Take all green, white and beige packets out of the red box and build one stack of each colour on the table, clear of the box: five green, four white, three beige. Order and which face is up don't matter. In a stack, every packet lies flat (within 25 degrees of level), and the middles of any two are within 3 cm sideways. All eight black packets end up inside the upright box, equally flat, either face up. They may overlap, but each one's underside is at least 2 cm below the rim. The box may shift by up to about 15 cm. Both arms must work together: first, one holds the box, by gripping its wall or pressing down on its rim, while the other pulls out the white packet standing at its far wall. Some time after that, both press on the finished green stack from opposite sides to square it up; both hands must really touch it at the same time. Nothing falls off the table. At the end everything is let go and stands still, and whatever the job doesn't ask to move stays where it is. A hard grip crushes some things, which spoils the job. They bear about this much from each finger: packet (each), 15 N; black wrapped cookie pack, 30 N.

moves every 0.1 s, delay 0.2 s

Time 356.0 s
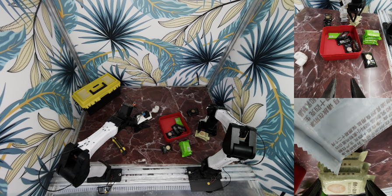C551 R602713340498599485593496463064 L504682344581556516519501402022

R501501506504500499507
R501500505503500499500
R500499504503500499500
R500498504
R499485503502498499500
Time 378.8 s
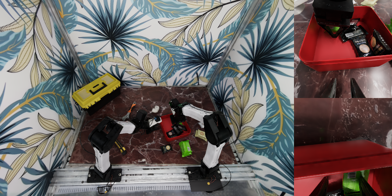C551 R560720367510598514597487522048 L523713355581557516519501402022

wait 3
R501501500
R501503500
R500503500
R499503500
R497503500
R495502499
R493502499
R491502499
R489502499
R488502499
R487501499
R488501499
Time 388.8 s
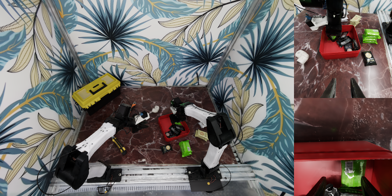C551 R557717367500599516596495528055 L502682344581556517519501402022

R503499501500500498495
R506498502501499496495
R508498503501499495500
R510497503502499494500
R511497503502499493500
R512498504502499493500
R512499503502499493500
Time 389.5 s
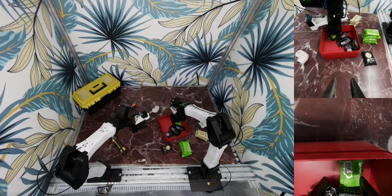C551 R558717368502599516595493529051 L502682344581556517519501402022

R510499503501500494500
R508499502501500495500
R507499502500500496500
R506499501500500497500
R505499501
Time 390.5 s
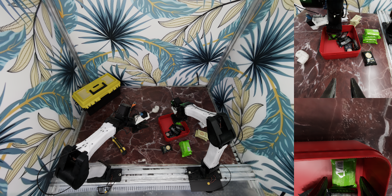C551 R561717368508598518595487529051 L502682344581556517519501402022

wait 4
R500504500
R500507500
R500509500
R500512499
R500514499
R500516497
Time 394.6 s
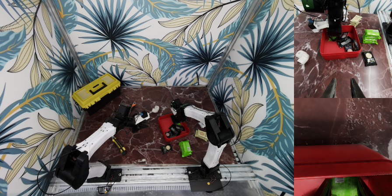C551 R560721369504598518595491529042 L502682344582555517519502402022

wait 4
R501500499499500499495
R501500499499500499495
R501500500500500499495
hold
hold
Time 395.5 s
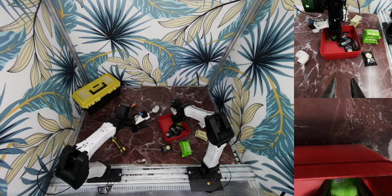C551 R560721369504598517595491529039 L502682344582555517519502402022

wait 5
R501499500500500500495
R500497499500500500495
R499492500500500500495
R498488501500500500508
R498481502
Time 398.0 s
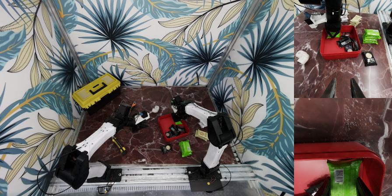C551 R560715369505599517595491529038 L502682344582555517519502402022

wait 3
R500490499
R501478498
R501456499
R501439497
R504447480498501499500
R508465461495503498500
R512486450492504496500
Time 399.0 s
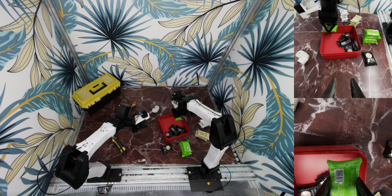C551 R558701373502597522595491529038 L502682344582555517519502402022

R513500447491505496500
R514507448493506496500
R514509447494507495500
R512506462496506496500
R512504465497506496500
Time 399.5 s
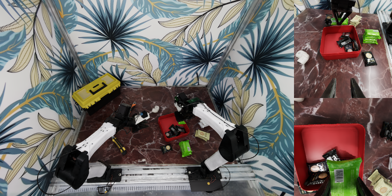C551 R560693357502598519596492527038 L502682344582555517519502402022

R513506462497507496500
R514507454497507495500
R512505465498506495500
R514505465498506495500
R515507462497507495500
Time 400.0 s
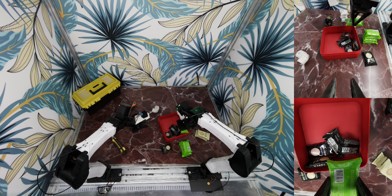C551 R561692341503598518597493523038 L502682344582555517519502402022

R516508453496507494500
R514506465497506495500
R515509468497507494500
R516514470497508493500
R515516467496507493500
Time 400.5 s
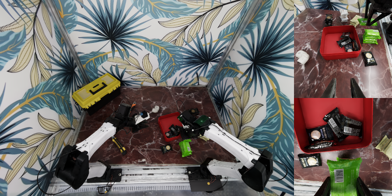C551 R563692328503598519598493520038 L502682344582555517519502402022

R515513471497507494500
R515510479498507494500
R514513487498506494500
R513516492498505494500
R511517495498504494500
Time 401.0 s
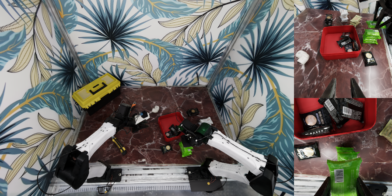C551 R564694319504598518598493517038 L502682344582555517519502402022

R509515498499503494500
R507514500500502495500
R507514500500502495500
R507515500500502495500
R507512500500501496500
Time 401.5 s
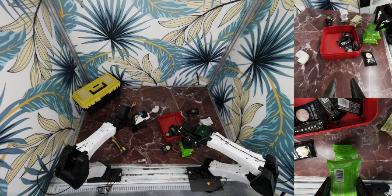C551 R566699317507599516599491514038 L502682344582555517519502402022

R507509501500501496500
R507507501500501495500
R507506500500501495500
R508506500500501495500
R508506499500501495500
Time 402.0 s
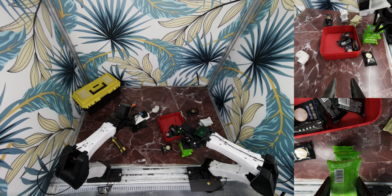C551 R565700317506599516599492513038 L502682344582555517519502402022

R507505499499501496500
R505504500499501497500
R503502500
R502501499
hold
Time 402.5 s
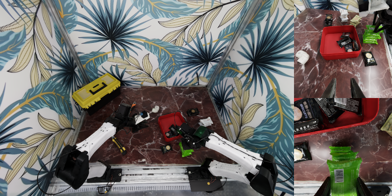C551 R567702317510598516598488513038 L502682344582555517519502402022

hold
R501503499
R501505499
R500507499
R498507500
R497504501
R497502502
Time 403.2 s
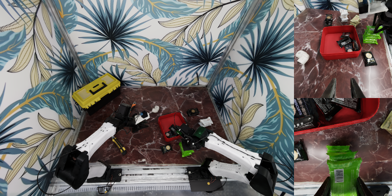C551 R568704316511598515598487513038 L502682344582555517519502402022

R496500503502500502514
R497500502502500502513
R497500502501500501507
R497499501
R497498501
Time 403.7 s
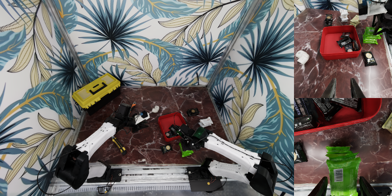C551 R568705316511598515598487512051 L502682344582555517519502402022

R498499501
R497487501501498501509
R496476501501497501509
R496471504500490502505
R499473505500483502500
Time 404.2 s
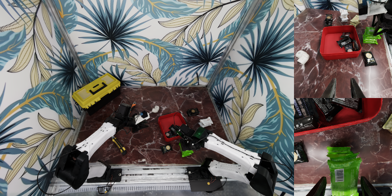C551 R567704317510598516598488512057 L502682344582555517519502402022

R502484509498477501500
R502490513497473501500
R499494518497471502500
R494496522497469503500
R491497525498468505500
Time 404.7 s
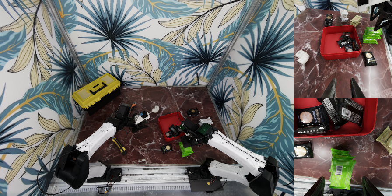C551 R567697320506598519596489527059 L502682344582555517519502402022

R489497528499467506500
R489496529500467507500
R488496529501467507500
R488496529501467507500
R488496529501467507500
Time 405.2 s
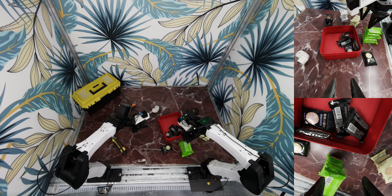C551 R569697330500599515580491559059 L502682344582555517519502402022

R489495530501468508500
R490495529500468508500
R490497527500468508500
R489498525500468508500
R490502520500468508500
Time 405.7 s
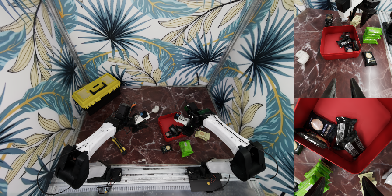C551 R568697341492599512556495582059 L502682344582555517519502402022

R491504518500469508500
R491507514500470508500
R491508511500472508500
R492507508500477508500
R493505506501481508500
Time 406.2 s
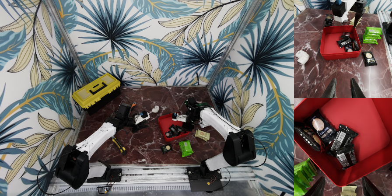C551 R567701349485599506525498597059 L502682344582555517519502402022

R493504505501484507500
R493505503500486507500
R493507502499487506500
R494508501499488506500
R495505501499491506500
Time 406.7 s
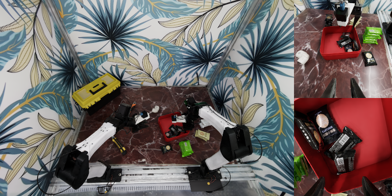C551 R567704351482598503505498600059 L502682344582555517519502402022

R495503500498494506500
R495502498498496506500
R495501498497497505500
R495501498497498505500
R496501498497499505500
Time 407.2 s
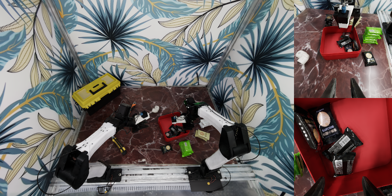C551 R566706352481598502497497600059 L502682344582555517519502402022

R496500498498499504500
R497498498499499503500
R498498498
R499499499
hold
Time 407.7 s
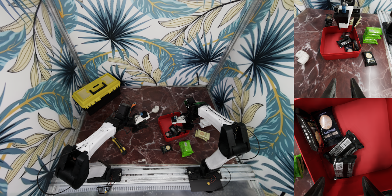C551 R565706352477597500495499600059 L502682344582555517519502402022

hold
hold
hold
hold
R501503500
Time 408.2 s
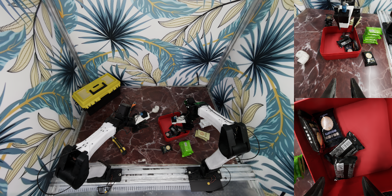C551 R565706352476597499495499600059 L502682344582555517519502402022

R501506500
R501507500
R501509501500501499500
R501512501
R501513500
R501514499
R502515500500502499500
R501514500
R501514500
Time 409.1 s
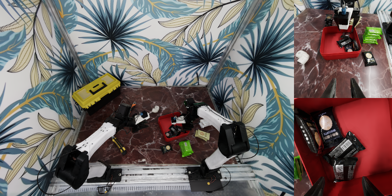C551 R565708352476597499495500600059 L502682344582555517519502402022

R501514501
R502513500
R502514500
R502515500
R501514500
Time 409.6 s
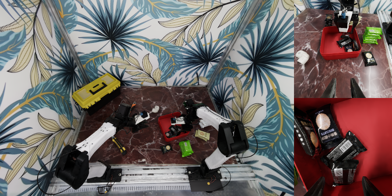C551 R565711352476597499495500600059 L502682344582555517519502402022

R501514499
R501514499
R502513499
R502514499
R501514500
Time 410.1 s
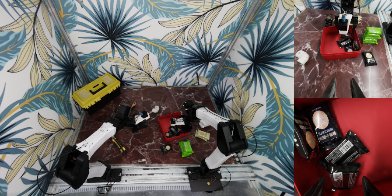C551 R565714352476597499495500600059 L502682344582555517519502402022

R501513499
R501511499
R502508499
R502507499
R502507498500501498495
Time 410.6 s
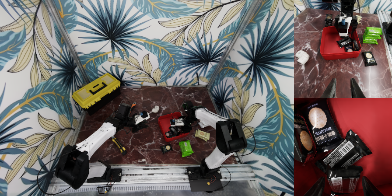C551 R565716352476597499495499600059 L502682344582555517519502402022

R502507498500501498495
R502506499500501498495
R501504500500501499495
R501502501500500499495
R500501500500500499495
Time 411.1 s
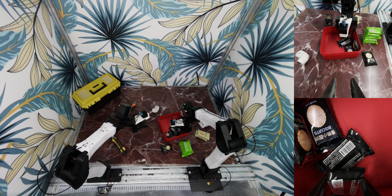C551 R565718352477597500496500600053 L502682344582555517519502402022

R500500499500500499495
R500500499500500500495
R500500500500500500495
R500499500500500500495
hold
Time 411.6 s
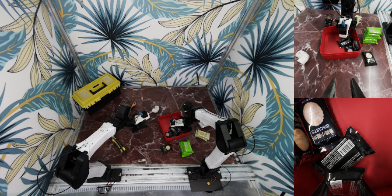C551 R566718352478597500497500600045 L502682344582555517519502402022

hold
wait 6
R497489499500500500495
R495480499500499499495
R492474510501494493495
R490471522503489487508
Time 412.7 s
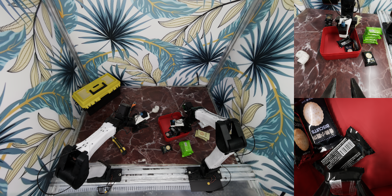C551 R566718352478598499497500600040 L502682344582555517519502402022

R490480529503486484500
R495495524500487483500
R501505516498489483500
R503504510498491487500
R502502510499492489500
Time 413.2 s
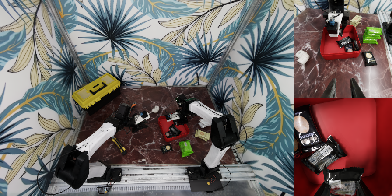C551 R560710363491600503486496599039 L502682344582555517519502402022

R501503509500492491500
R499504509500492491500
R498505507500493492500
R498504507500493493500
R499503508500494494500
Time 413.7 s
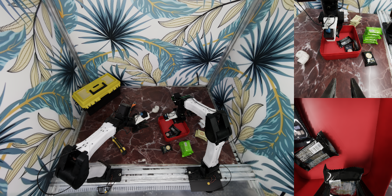C551 R561711367501600502479498598039 L502682344582555517519502402022

R499503508500494494500
R498503506500494495500
R498502503499495496500
R499501500499496497500
R499501500499497498500
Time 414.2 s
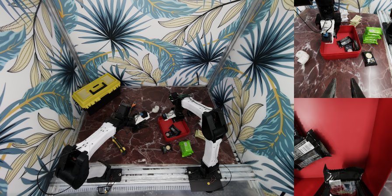C551 R560712370508600504474499596039 L502682344582555517519502402022

R499501499499497498500
R499501499499497498500
R499501500499497499500
hold
hold
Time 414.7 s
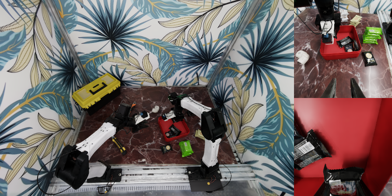C551 R560712370509600503472500596039 L502682344582555517519502402022

hold
hold
R499507500
R497515501501499500500
R497518501
R498520501
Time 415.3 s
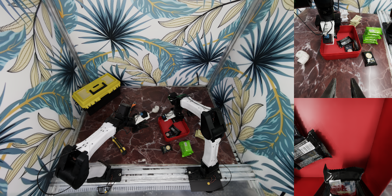C551 R559713370509600503470500595039 L502682344582555517519502402022

R498516501
R499514502
R499510501
R499508500
R499506500501500501514
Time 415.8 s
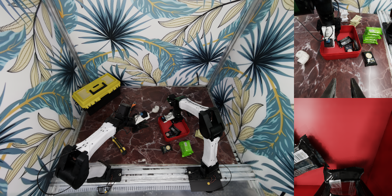C551 R559718370510599503469500595039 L502682344582555517519502402022

R500505500501500501511
R500505499500500500505
R500504499
hold
hold
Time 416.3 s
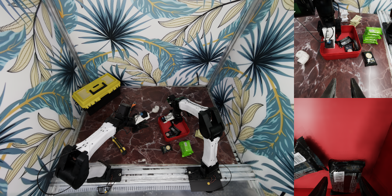C551 R559719370509599503469500595050 L502682344582555517519502402022

R500486499
R500471499
R500450497499500501500
R499433496499500503500
R501440480493501509500
